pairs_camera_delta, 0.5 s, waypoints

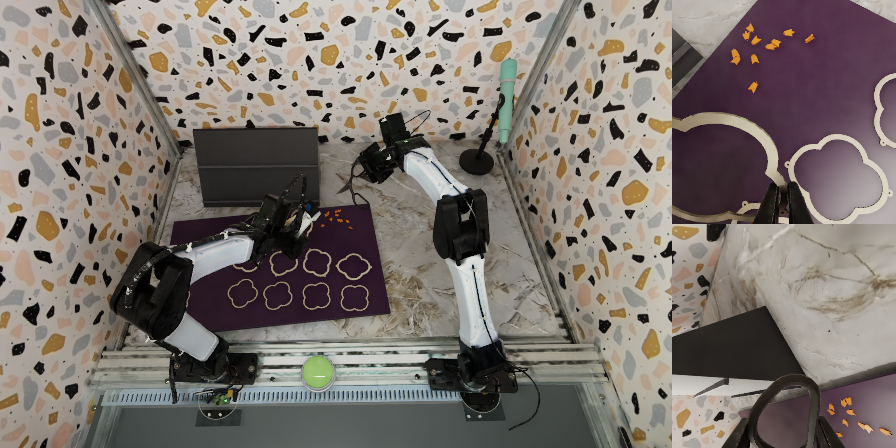R 70 -162 1068, -54 8 84, 54 79 27, 39. L -89 42 992, 43 5 90, 69 62 -37, 5. Camera 928, -2 -57 -82

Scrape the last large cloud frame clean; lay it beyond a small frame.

R: position x=-6 y=-6 z=-3 rotation rx=+1.6 ry=-0.9 rz=-0.1 grip=-39 | L: position x=+50 y=-51 z=-7 rotation rx=+11.6 ry=+5.6 rz=-3.6 grip=-5
